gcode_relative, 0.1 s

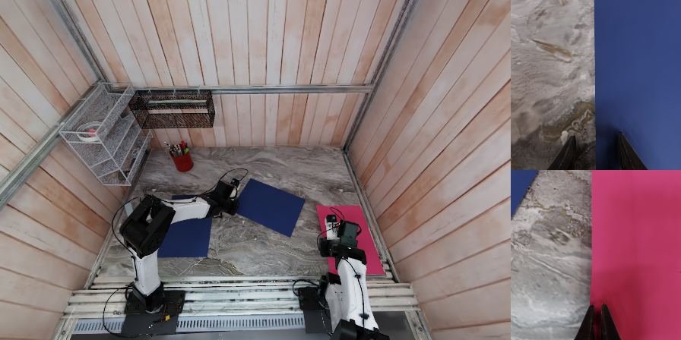R 184 -342 33, 49 -2 -87, -1 -100 1, 8. L 391 45 16, 54 -27 -80, -46 -89 -1, 40. Camera -135 -60 890, 64 0 -77, -2 -100 -1

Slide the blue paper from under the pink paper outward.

T1 G91 G1 X0.0 Y0.0 Z0.0 A0.0 B0.0 C0.0 S0.0
T2 G91 G1 X-0.5 Y-1.2 Z0.4 A-0.6 B-0.1 C-0.1 S0.0
